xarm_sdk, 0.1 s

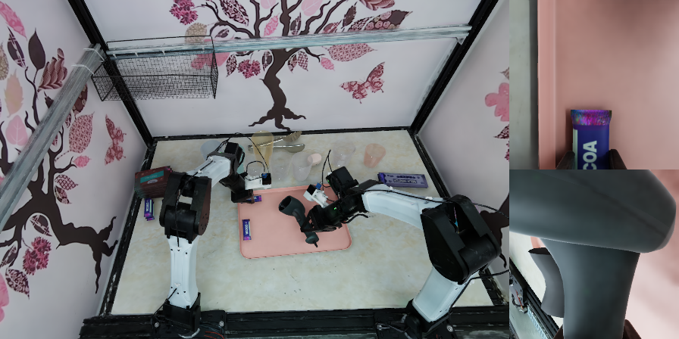R 262 -41 73, -13 69 -71, 27 -67 -69, 34. L 408 145 21, 3 -41 -91, -99 -10 2, 23. Camera -120 76 886, 60 5 -79, 2 -100 -5
right.set_servo_cartesian([262.0, -40.8, 73.0, -135.9, -5.6, 16.6])
right.set_gripper_position(316)
left.set_servo_cartesian([408.5, 145.5, 21.1, 178.8, -24.2, -83.5])
left.set_gripper_position(214)

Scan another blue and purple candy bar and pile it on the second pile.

right.set_servo_cartesian([261.9, -40.7, 73.0, -135.8, -5.6, 16.6])
right.set_gripper_position(0)
left.set_servo_cartesian([409.2, 145.4, 29.7, 178.8, -24.2, -83.5])
left.set_gripper_position(142)
